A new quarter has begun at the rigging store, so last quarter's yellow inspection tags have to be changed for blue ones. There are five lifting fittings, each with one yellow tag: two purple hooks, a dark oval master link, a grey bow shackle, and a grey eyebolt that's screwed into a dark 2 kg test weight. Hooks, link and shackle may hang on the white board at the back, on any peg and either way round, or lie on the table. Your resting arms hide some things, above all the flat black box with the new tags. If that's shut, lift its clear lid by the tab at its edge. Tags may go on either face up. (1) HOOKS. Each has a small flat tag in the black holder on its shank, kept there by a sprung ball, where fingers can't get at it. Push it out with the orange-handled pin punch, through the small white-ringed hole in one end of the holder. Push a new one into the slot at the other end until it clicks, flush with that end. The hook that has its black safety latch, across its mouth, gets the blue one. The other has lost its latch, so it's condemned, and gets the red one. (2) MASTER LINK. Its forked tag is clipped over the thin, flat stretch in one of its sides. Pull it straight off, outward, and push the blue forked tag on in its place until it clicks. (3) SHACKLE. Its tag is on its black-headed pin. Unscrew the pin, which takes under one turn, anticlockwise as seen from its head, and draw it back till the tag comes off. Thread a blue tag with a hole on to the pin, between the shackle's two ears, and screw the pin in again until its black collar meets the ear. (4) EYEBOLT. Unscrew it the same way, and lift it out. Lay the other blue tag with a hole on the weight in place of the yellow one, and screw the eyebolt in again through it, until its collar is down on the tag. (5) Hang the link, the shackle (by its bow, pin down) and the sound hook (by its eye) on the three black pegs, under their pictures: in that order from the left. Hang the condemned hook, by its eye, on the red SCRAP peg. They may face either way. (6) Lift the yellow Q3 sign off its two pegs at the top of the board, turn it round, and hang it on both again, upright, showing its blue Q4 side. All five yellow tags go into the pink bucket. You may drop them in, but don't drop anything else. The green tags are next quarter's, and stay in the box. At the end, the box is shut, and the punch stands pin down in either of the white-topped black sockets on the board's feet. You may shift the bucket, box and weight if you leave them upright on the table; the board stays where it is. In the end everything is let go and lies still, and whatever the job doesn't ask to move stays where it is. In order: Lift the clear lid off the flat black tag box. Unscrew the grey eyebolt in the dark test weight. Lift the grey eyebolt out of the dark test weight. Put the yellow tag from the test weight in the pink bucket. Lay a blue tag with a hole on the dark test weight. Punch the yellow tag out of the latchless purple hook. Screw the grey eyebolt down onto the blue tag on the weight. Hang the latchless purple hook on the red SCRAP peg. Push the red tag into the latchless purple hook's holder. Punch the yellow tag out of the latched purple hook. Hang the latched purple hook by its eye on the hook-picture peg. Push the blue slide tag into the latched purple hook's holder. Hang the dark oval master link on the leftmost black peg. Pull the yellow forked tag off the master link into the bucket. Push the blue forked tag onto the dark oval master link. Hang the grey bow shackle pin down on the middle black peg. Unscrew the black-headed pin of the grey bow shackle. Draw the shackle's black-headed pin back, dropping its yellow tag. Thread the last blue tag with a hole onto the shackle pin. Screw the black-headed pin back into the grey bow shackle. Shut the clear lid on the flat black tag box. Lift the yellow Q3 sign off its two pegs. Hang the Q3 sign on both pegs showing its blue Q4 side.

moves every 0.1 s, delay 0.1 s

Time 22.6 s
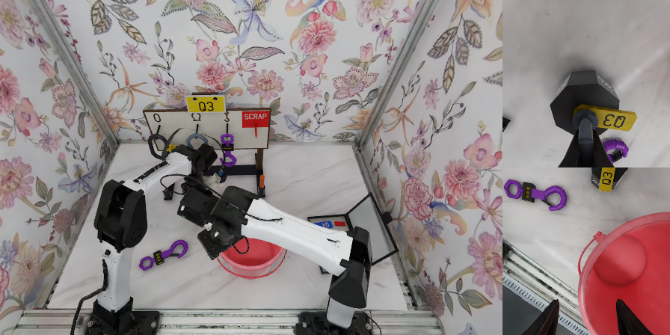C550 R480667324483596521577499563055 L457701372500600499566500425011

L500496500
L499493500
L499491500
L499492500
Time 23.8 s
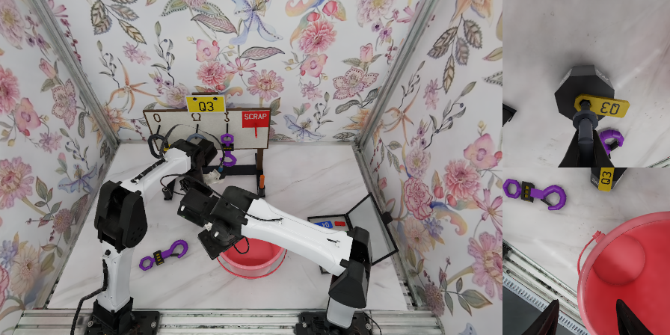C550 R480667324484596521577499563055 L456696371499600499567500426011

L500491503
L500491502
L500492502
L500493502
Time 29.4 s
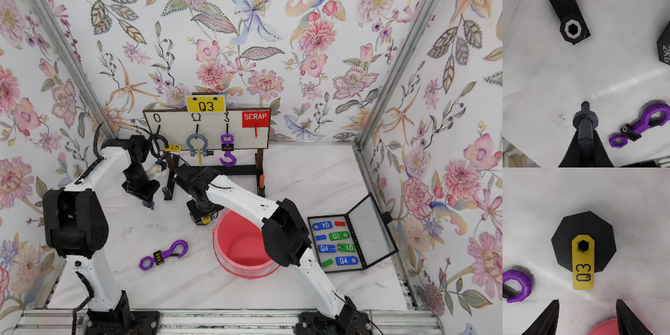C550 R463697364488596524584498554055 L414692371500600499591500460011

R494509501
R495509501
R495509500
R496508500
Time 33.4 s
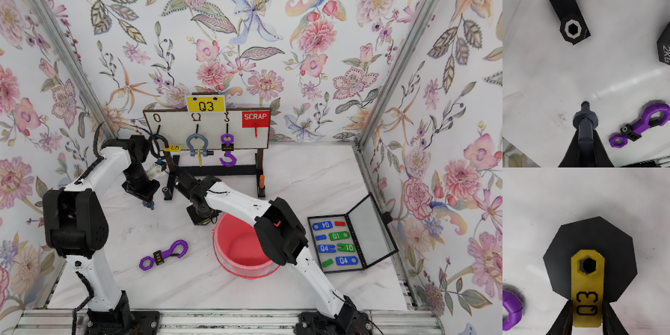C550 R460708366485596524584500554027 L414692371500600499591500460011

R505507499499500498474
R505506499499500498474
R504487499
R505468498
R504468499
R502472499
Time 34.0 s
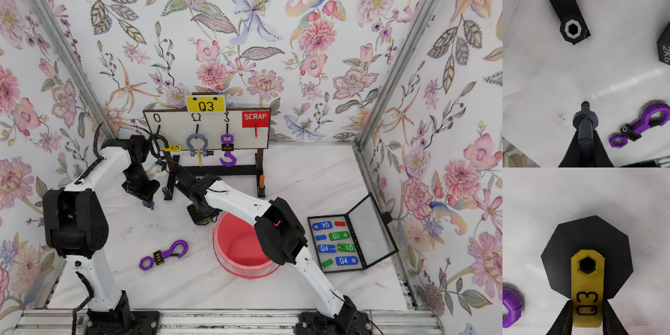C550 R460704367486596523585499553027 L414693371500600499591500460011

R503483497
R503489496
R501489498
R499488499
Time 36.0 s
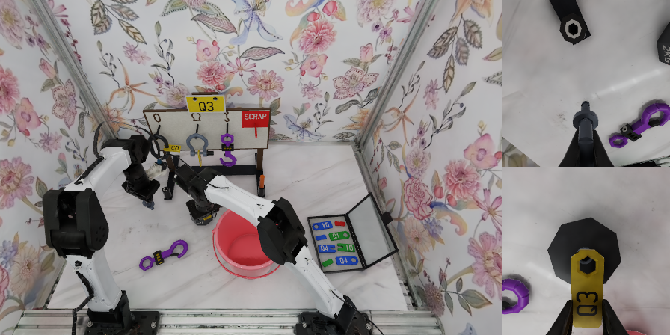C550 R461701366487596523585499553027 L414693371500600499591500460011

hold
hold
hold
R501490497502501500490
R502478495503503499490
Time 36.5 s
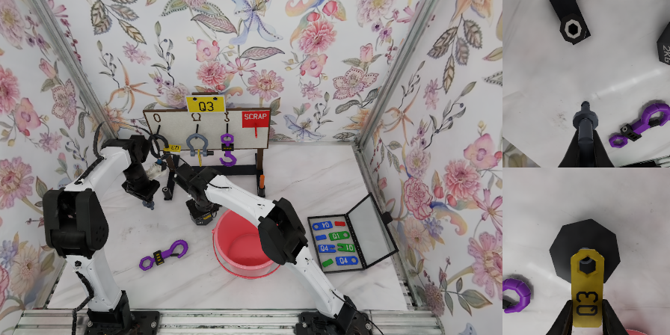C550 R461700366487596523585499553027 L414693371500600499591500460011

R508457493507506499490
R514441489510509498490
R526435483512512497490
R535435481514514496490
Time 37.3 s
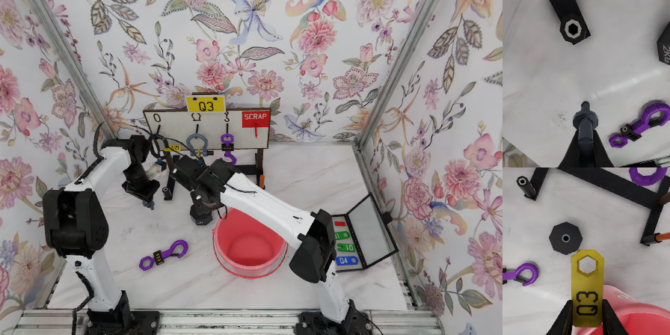C550 R477665354493587549592487536027 L414693371500600499591500460011

R536502473510513494490
R523505485508511496490
R521507483507510497490
R520509481507509497490
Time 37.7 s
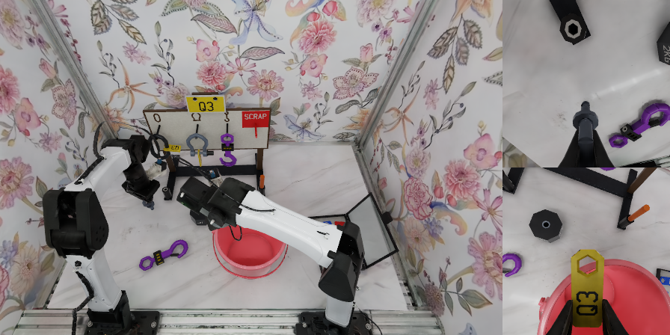C550 R486663346501583556595481527027 L414693371500600499591500460011

R521510478506508497490
R518507480506508498490
R516506486506508498490
R514509489505507497490
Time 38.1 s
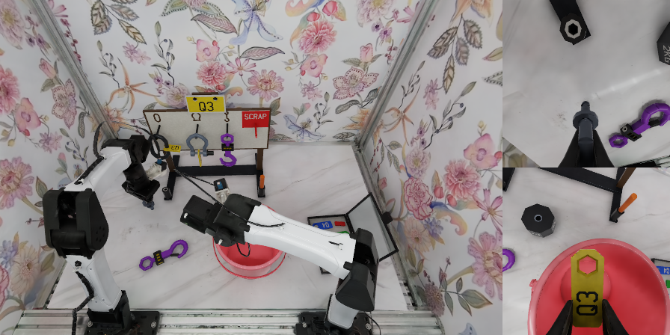C550 R491663338503580560596481521027 L414693371500600499591500460011

R513510490504506496490
R512510492503505495490
R511509493502504495490
R511509493502504495490
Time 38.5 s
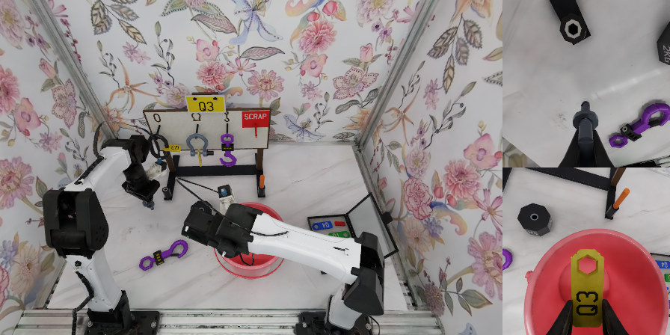C550 R493664335504578562596480518027 L414693371500600499591500460011

R512509492502504495490
R512509492502503495490
R510508495502503495490
R509508498502503495490
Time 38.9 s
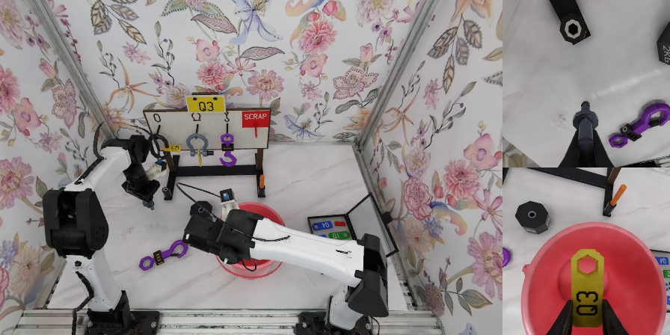C550 R494664333505578563597480516027 L414693371500600499591500460011

R507508500501502495490
R507508500501502494490
R506508500501502494520
R506508500501502495519
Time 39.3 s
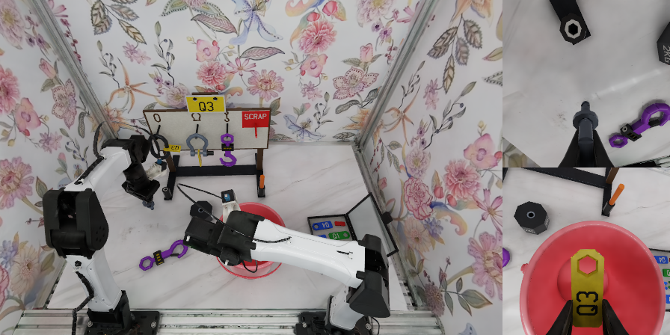C550 R495664333506577563597480515028 L414693371500600499591500460011

R505508500500501495517
R503507500500500496500
R501505500500500497500
R500504500
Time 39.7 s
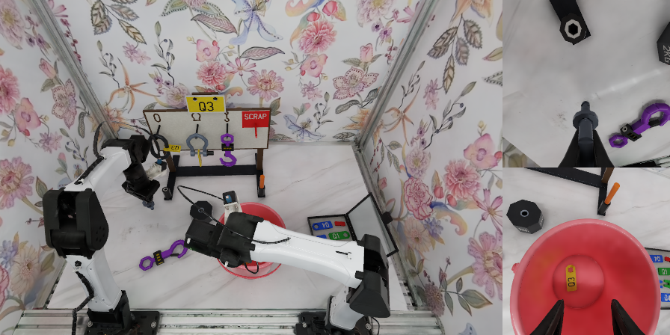C550 R496665333509576564596477514045 L414693371500600499591500460011

R499504500
R499504500
R499502500
hold
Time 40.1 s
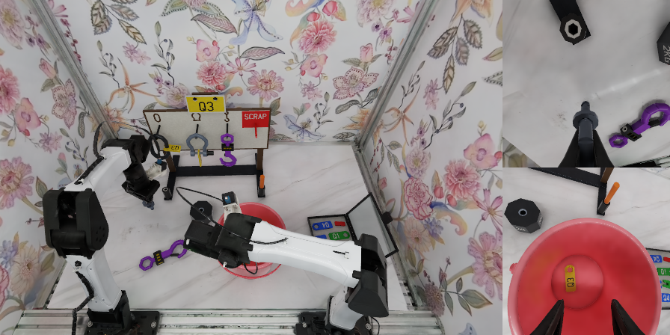C550 R496666333510576564596476514045 L414693371500600499591500460011

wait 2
R507497501498497499495
R515494503497494499495
R529490504495488497500
R539484504493483499500
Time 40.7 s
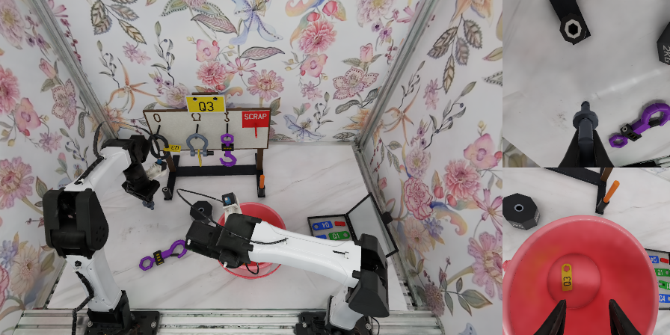C550 R500667333511577563594472518041 L414693371500600499591500460011

R530482503494483501500
R527486503493480501500
R526493504492477499500
R521499504492480498500
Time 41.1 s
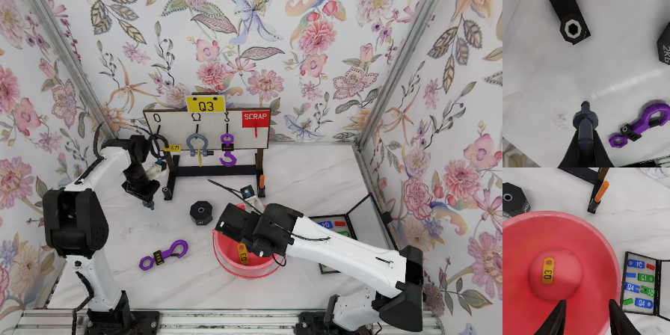C550 R513663335505581559590471532041 L414693371500600499591500460011

R523498505493478499500
R522499506493475500500
R518501505493478501500
R518501506494476502500
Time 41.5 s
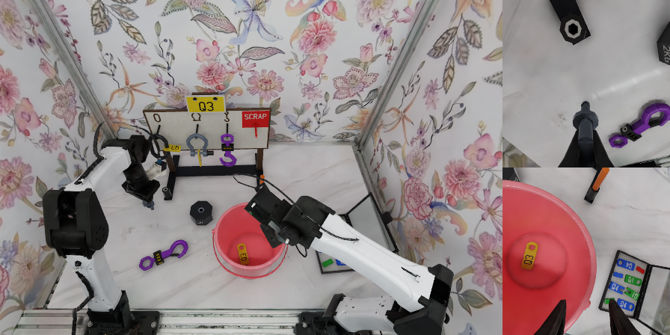C550 R526664338502585552584470546041 L414693371500600499591500460011

R517503508494473502500
R514504507495476502500
R515504509496474503500
R513507511496472503500
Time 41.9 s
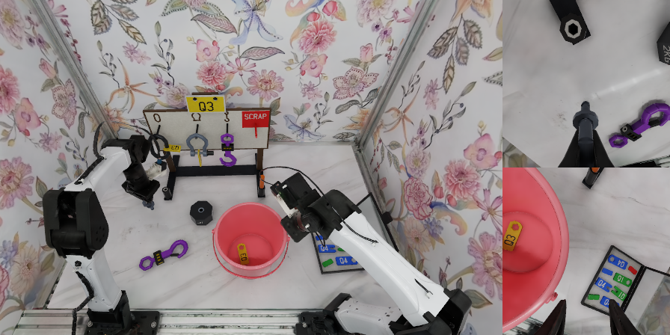C550 R534667340497590544575473561041 L414693371500600499591500460011

R512506511497475504500
R512508512498473503500
R511511514498471503500
R510512514498474503500
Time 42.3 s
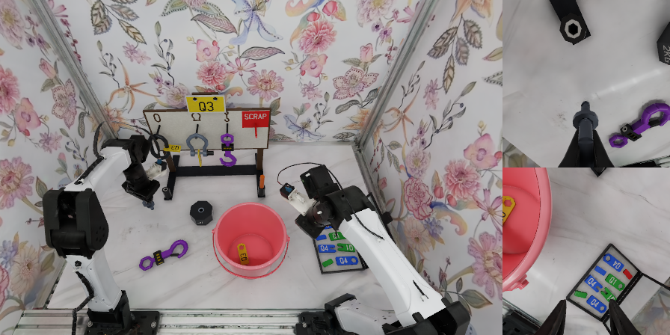C550 R544672343492593536563477574041 L414693371500600499591500460011

R512515516498474503500
R512516517498473504500
R510515517499475504500
R512518518499475503500
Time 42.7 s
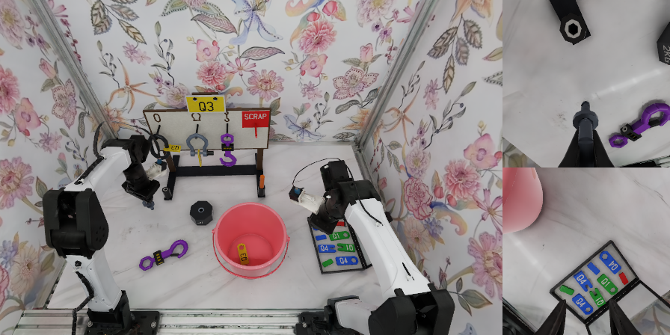C550 R553679347489596526550483585041 L414693371500600499591500460011

R512520519499474503500
R511518518500476504500
R513521519500476503500
R512521520500476503500
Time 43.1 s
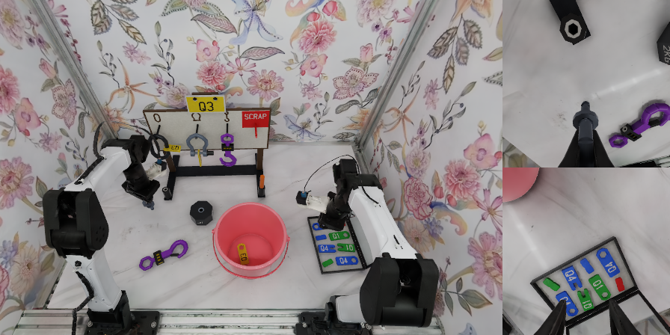C550 R560688351486598516533490594041 L414693371500600499591500460011

R511518520501478503500
R512520522501478503500
R513519525502477503500
R512517525502479503500
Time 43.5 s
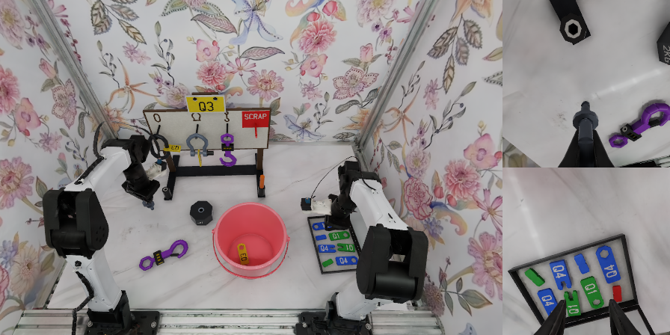C550 R565698354485599506515496599041 L414693371500600499591500460011

R510518523502481503500
R509515520502483502500
R508512519502485502500
R508510517503487501500
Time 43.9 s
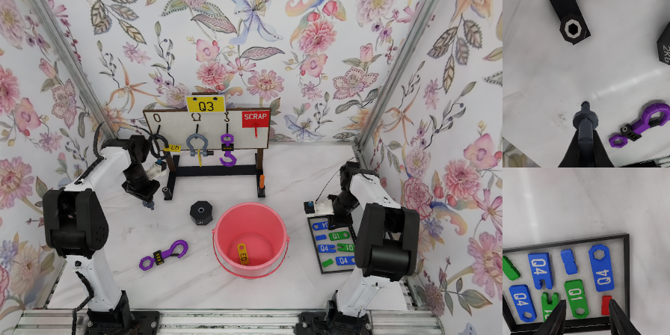C550 R569706358485599500500500600041 L414693371500600499591500460011

R506507515503489502500
R504502511503492502500
R503501511503493502500
R503501510503494502500
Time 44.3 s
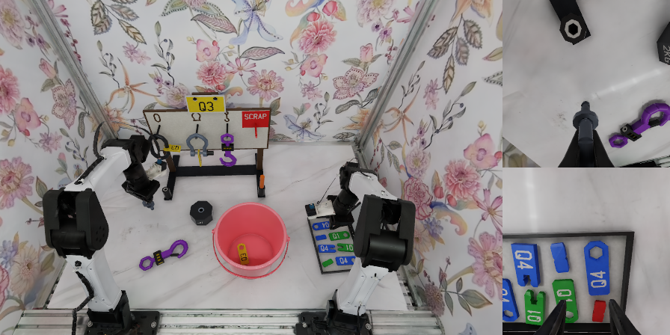C550 R571709360487599498491501600041 L414693371500600499591500460011

R503502510502494503500
R503503510501495503500
R503503510501495503500
R502502509502495503500
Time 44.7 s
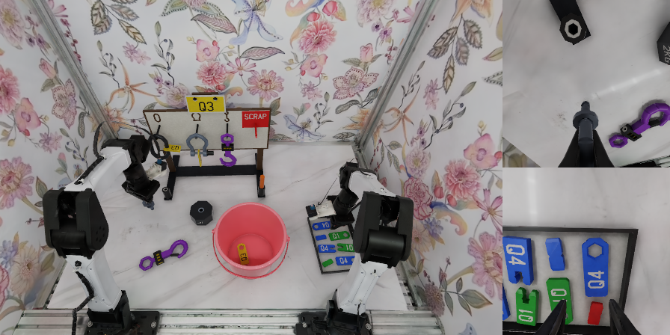C550 R572711361487599496487503599041 L414693371500600499591500460011

R501500508502496503500
R500497507503497503500
R499496507503498503500
R499495506503499503500
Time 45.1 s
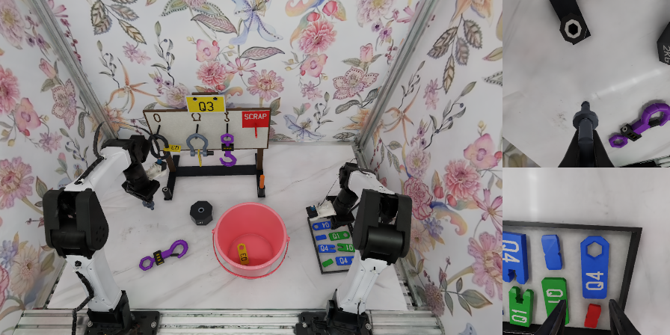C550 R573713362488599495485503599041 L414693371500600499591500460011

R499495506502499503500
R498495506502499504500
R498496505502499504500
R497498501501499504500
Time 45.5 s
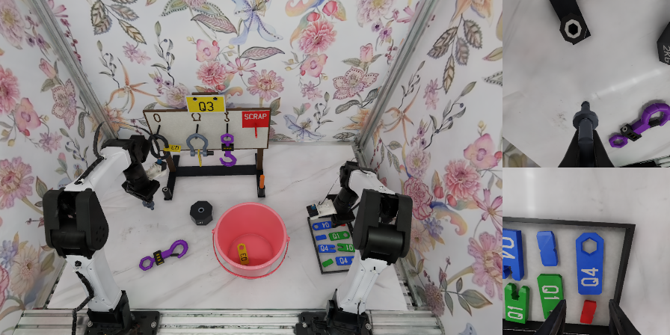C550 R573711364488599498484500599041 L414693371500600499591500460011

R496500499500500503500
R496500498
R498500498
R499501498
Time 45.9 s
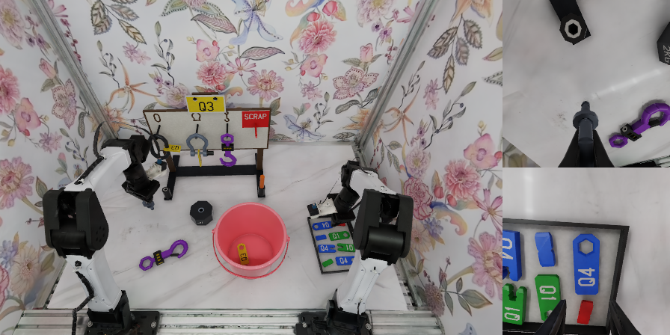C550 R573711364485599498484499599041 L414693371500600499591500460011

R499501498
R500501498
R500501498
R500501498
R500501498
R500501498
R500501498
R500501498
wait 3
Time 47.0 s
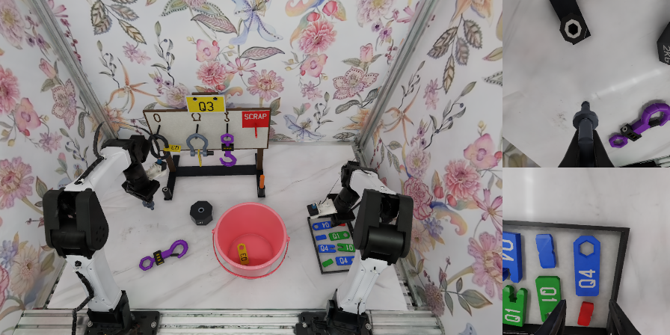C550 R572712363485599498484500599041 L414693371500600499591500460011

hold
R499504500
R498509500499499500500
R498516501
R499521504
R500520505
R501517507503499499500
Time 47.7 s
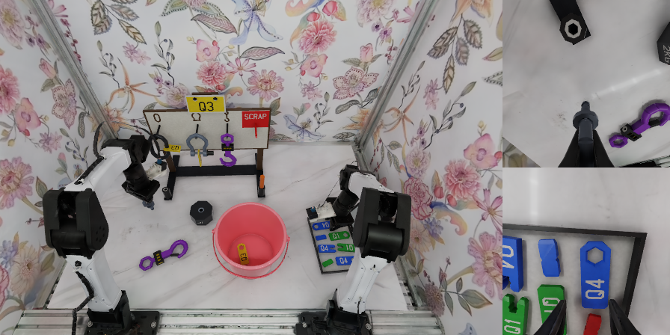C550 R572717361484599494484504599041 L414693371500600499591500460011

R501511509504499499500
R501509509504499499500
R501509509504499499500
R501509508504499499500
R501508508503500499500
R501508507503500499500
R501508507503499499460
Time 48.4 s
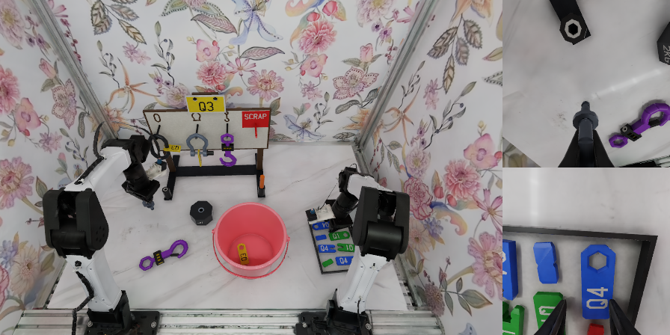C550 R572718361484599494484503599041 L414693371500600499591500460011

R501508508503499499460
R501508503501499499482
R501508505
R501508505
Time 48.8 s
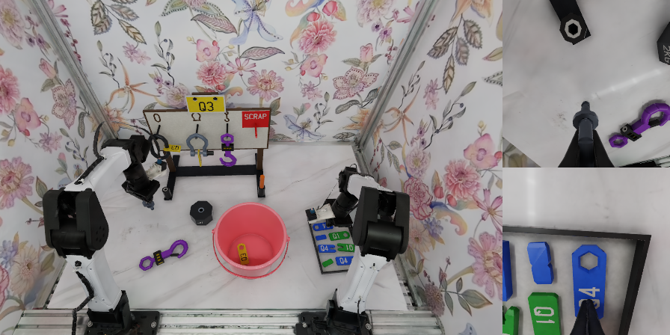C550 R572718362484599496484501599000 L414693371500600499591500460011

R501508504
R501496504
R501485504
R501474505
R501463505
R501466505
R501473503502499498500
R500481501
